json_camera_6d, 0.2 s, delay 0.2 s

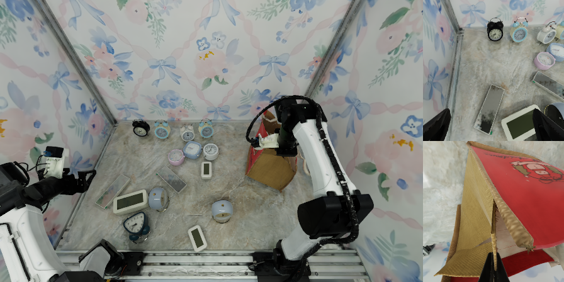R 271 39 667, 19 44 88, 10 -90 43, 3. L -459 108 597, 6 -25 97, 100 6 -5, 92. Camera 796, 0 -63 -78
{"right": {"position": [0.271, 0.039, 0.667], "rotation": [-0.977, -0.004, 0.213, 0.098, -0.896, 0.433], "gripper": 0.003}, "left": {"position": [-0.459, 0.108, 0.597], "rotation": [0.045, -0.967, -0.249, 0.997, 0.058, -0.045], "gripper": 0.092}}

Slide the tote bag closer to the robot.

{"right": {"position": [0.276, 0.038, 0.666], "rotation": [-0.958, 0.029, 0.285, 0.102, -0.895, 0.435], "gripper": 0.000}, "left": {"position": [-0.458, 0.108, 0.597], "rotation": [0.045, -0.968, -0.248, 0.997, 0.058, -0.045], "gripper": 0.092}}
